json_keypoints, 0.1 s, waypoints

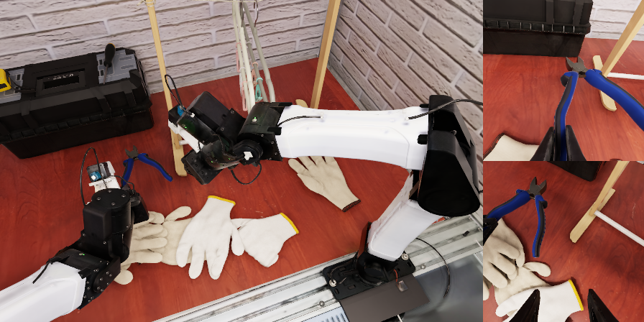R 294 -3 180, 52 35 -78, 54 -84 -2, 46. L 311 168 122, 91 -8 -41, -5 -99 10, 12. Camera -106 31 721, 56 -19 -81, -32 -95 0
{"right": {"points": [231.3, -44.7, 274.1, 276.1, 24.8, 181.0, 311.6, -30.9, 180.0]}, "left": {"points": [202.7, 177.9, 171.4, 310.7, 151.8, 123.2, 312.2, 183.6, 120.0]}}

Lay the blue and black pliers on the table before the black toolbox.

{"right": {"points": [230.8, -46.8, 267.5, 274.8, 20.3, 172.2, 310.3, -36.4, 172.1]}, "left": {"points": [225.2, 211.8, 166.2, 330.1, 186.8, 112.6, 332.1, 206.9, 111.1]}}
